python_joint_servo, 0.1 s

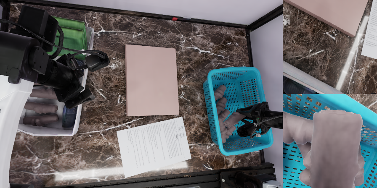R joints 7 84 66 -60 -16 -115, 290 -331 132, 17 30 -94, 83 47 30, 32. L joints -10 118 124 -92 29 51, 378 255 209, -6 -48 -87, -87 -41 28, 79. Camera 289 202 702, 13 -22 -97, -2 -98 22
right.servo_j([0.121, 1.469, 1.153, -1.046, -0.286, -2.012])
right.gripper.move(0.032)
left.servo_j([-0.172, 2.060, 2.165, -1.611, 0.502, 0.892])
left.gripper.move(0.079)

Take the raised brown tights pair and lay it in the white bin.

right.servo_j([0.183, 1.431, 1.175, -0.953, -0.431, -2.010])
right.gripper.move(0.000)
left.servo_j([-0.212, 2.017, 2.136, -1.598, 0.592, 0.736])
left.gripper.move(0.080)
